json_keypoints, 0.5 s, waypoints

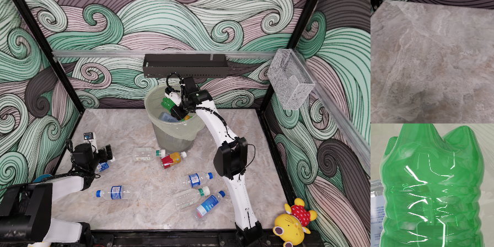R 528 -38 215, 49 41 -77, 74 -66 12, 60. L 384 335 112, 88 15 -46, 16 -99 -1, 94. Camera -128 -64 881, 65 -1 -76, -1 -100 1
{"right": {"points": [469.2, -86.8, 307.3, 497.9, -11.5, 209.9, 557.1, -63.6, 219.5]}, "left": {"points": [278.6, 317.5, 166.8, 393.1, 278.7, 111.7, 374.9, 391.2, 112.4]}}

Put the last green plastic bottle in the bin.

{"right": {"points": [473.3, -91.8, 310.0, 519.1, -28.6, 216.8, 548.6, -54.2, 222.3]}, "left": {"points": [278.6, 317.6, 166.8, 393.2, 278.8, 111.8, 374.8, 391.5, 112.5]}}
